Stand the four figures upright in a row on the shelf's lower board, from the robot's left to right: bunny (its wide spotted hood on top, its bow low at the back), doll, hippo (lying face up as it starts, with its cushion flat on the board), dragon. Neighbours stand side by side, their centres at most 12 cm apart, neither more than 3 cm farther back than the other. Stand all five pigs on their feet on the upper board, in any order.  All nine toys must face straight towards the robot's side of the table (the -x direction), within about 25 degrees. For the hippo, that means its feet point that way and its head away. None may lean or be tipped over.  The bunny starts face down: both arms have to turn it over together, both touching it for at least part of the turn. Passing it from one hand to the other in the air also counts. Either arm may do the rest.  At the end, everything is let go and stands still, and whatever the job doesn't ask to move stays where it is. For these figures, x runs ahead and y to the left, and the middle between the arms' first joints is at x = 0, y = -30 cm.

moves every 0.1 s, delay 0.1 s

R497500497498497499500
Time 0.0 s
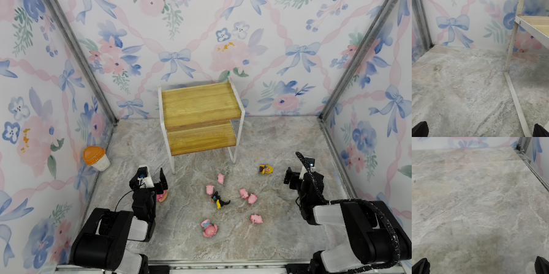C552 R599712368521541589598492481092 L439698360485516598599501515092

R494500495496495497500
R488499488491489494500
R483496482487483491500
R476499473482476488495
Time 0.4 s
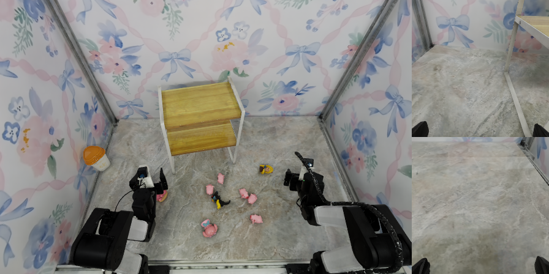C552 R598712366518545587598488486092 L439698360485516598599501515092

R471505466477471486495
R466513458472465484493
R463515453469460484493
R460514446469454485493
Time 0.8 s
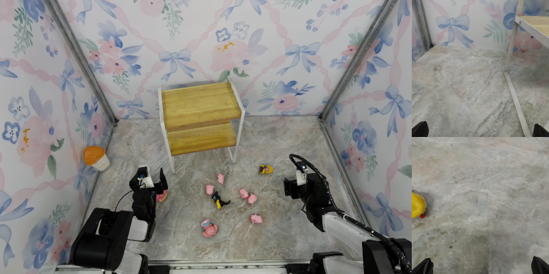C552 R590711356502559580596476515084 L439698360485516598599501515092

R457513439468450487493
R453509430468444490493
R449504424469439494493
R448496426474439500493
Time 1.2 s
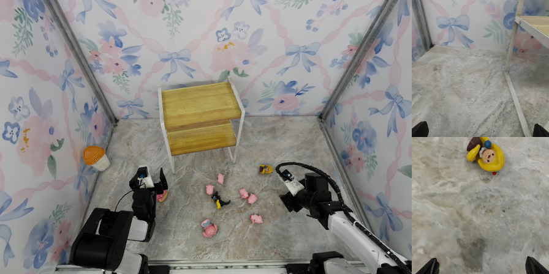C552 R579713341479580555574476563074 L439698360485516598599501515092

R447491430478440505493
R451494442483450507493
R456498453486459508493
R468503465489473506493
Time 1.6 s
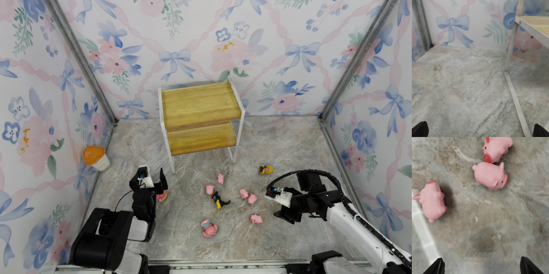C552 R565712325457588520531493595064 L439698360485516598599501515092

R478504475492483505493
R487500486495491504493
R492497491497495503493
R495497493497497503493
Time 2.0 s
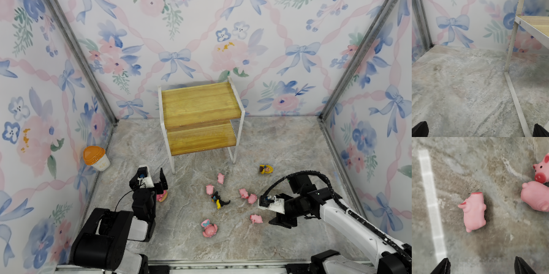C552 R559714319452588507514500599054 L439698360485516598599501515092

R495497493497497502494
R496497494497497502500
R496497494497498502500
R497496495498498502500
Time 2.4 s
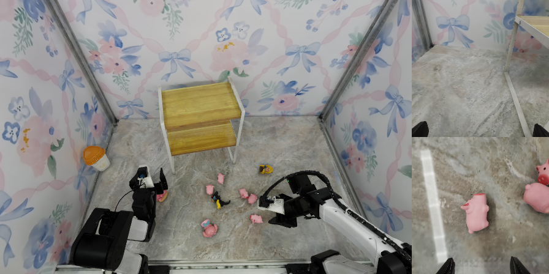C552 R559714318452587505513501599047 L439698360485516598599501515092

R497496497
R498496499
R499497501
R500498501
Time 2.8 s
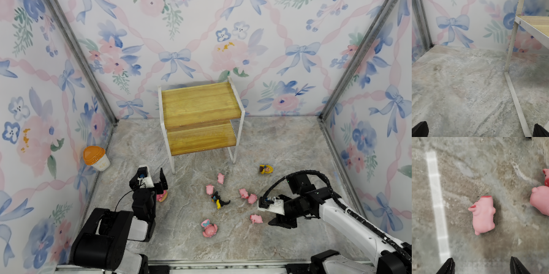C552 R558713317450587503511503599047 L439698360485516598599501515092

hold
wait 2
R495505510504503501500
R489509518507506502500
R485520514506505502500
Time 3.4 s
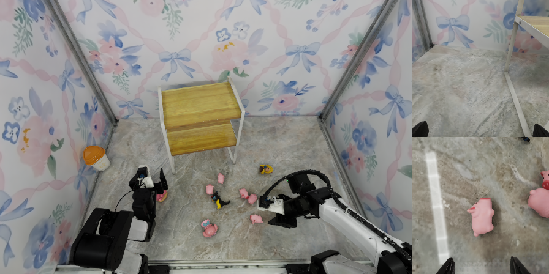C552 R557713318449586505511501599047 L439698360485516598599501515092

R485532506502504500500
R489536500499503498500
R492532500499503497500
R495524502500504498500
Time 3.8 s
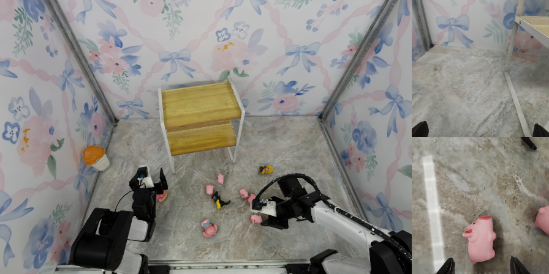C552 R552720318448585505510501599047 L439698360485516598599501515092

R497519502500504498500
R500515502500504498500
R502514501499503497500
R503513500499503497500
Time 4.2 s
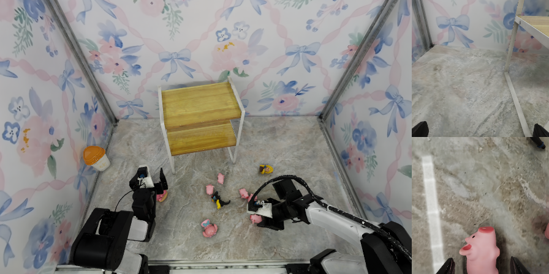C552 R549723318448585505511501599047 L439698360485516598599501515092

R504512498499503497500
R504510498499503497500
R505510498499503497500
R505510498499502497495
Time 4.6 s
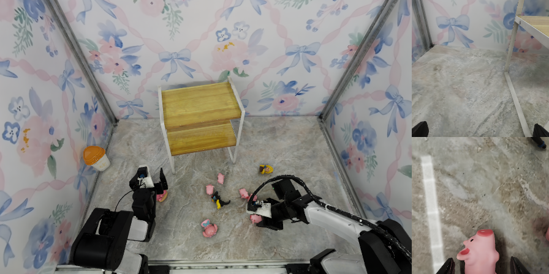C552 R549724318448585505511501599047 L439698360485516598599501515092

R505509498499502497495
R505508498499502497493
R503505499500502498493
R502502500500501499493
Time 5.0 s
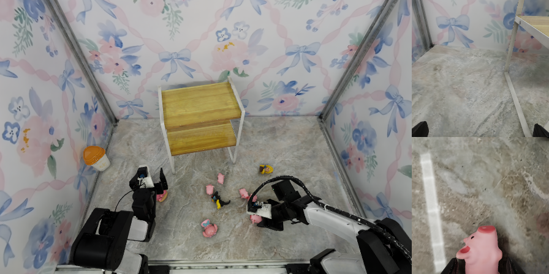C552 R550726318450586505513502599040 L439698360485516598599501515092

R501501500500500500493
R500500501500500500493
R500500500500500500493
R500499500500500500493
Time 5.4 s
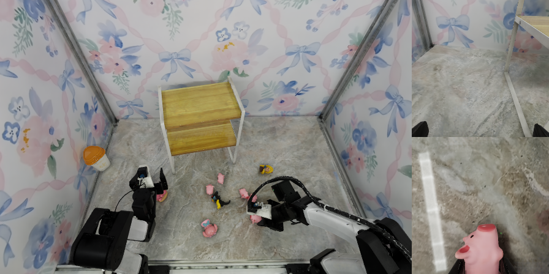C552 R550727318451587505513501599029 L439698360485516598599501515092

R500499500500500501493
R500499500500500501493
R500499500500500501493
R499499500500499501493
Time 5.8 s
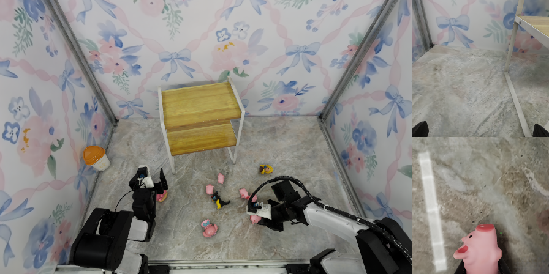C552 R550727318451587505513501599022 L439698360485516598599501515092

R499499499500499500495
R499496499500499501495 L509499500499504504500
R499494500500500501506 L517499501498507509500
R497482501500499501500 L535496500498515519500
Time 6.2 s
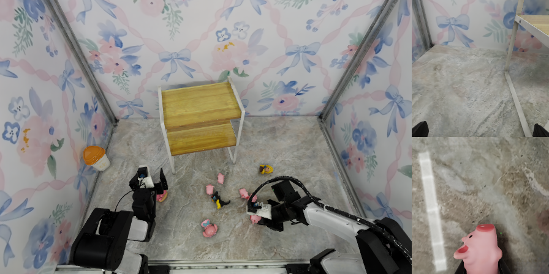C552 R550727318451587505513501599022 L439699360486516598599502514092

R494470501501498503500 L552493499498523528500
R485451505504494507500 L566490495500530538495
R476440506507490512500 L573489492502534545495
R468436505508486515500 L576491485505536550493
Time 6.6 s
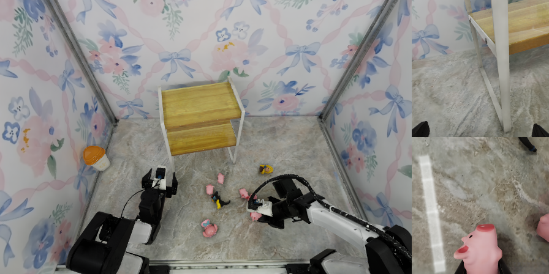C552 R548718319448585507512499599022 L455697359504517598596527491089

R463436502509482518500 L576494480507538553493
R469449500508484515500 L573495473511538554493
R476459500507487512500 L571495468515539553493
R485474498504492508500 L568496461519540552493
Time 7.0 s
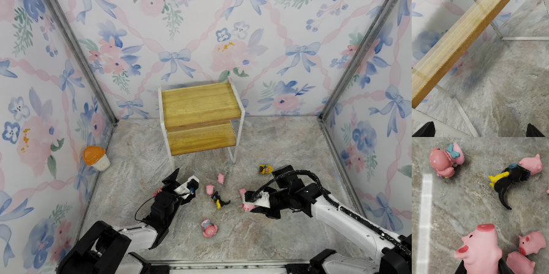C552 R539702322435576507499491600022 L480694352534520592562569463080

R491482498503495505500 L565497456522541551493
R494487498502496503500 L561495451527541548493
R495488499502497503500 L558493448529542544493
R495488500502497503500 L553488445532540537493
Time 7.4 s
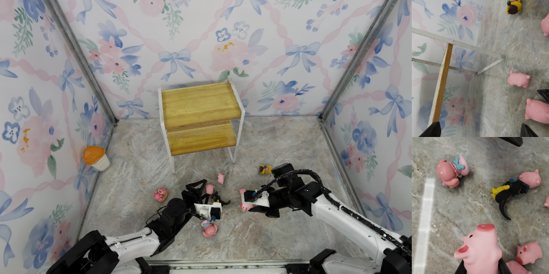C552 R537700322433574505496490599022 L501693337560524577506594466070

R495488500503498503500 L550483444533539530493
R496489501503498502500 L544482452528533521493
R497493500 L539483461523527515493
R499496501 L528489477515517509493
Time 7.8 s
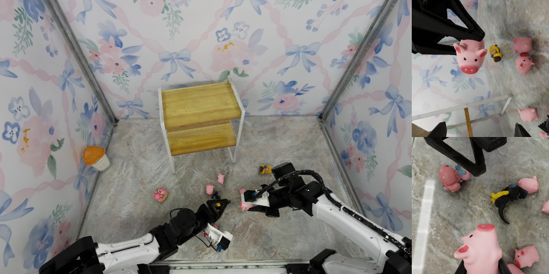C552 R536697322431572505495488599022 L516689320579525557471596498060

L521495487509511505493
L513500495504506503493
L509498497502504501494
L508491497502503498500
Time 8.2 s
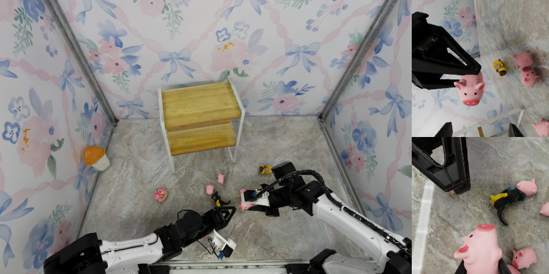C552 R536697322431572505494487599022 L521690316582527551464593509050

L508490498502503498500
L507490498502503498500
L507490498501502497500
L505493498501502498500
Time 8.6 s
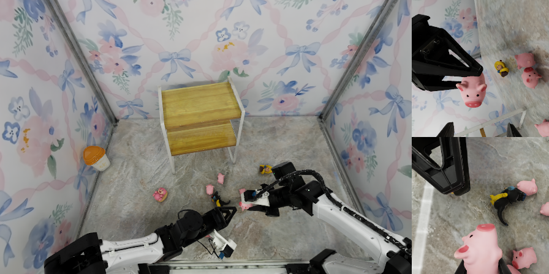C552 R536697322431572505494487599022 L521689316583526550464593511048

L503496498
L502498500
L501498500
hold
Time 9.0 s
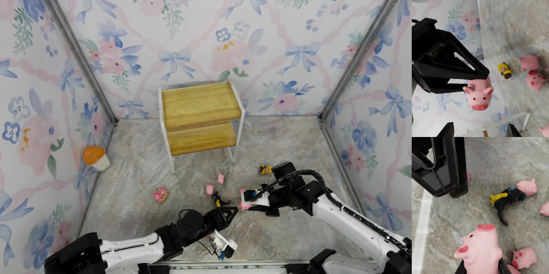C552 R536697322431572505494487599022 L522688315584525549465593512048

hold
hold
L505498504499500497500
L510497508497500495500
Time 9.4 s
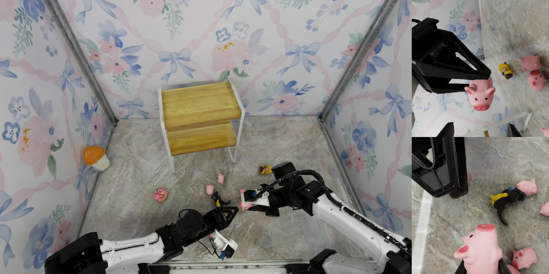C552 R536697322431572505494487599022 L523688315584524549466593512048

L517500513497499496500
L520501516497499497500
L519502517498498498500
L516504515498498498500
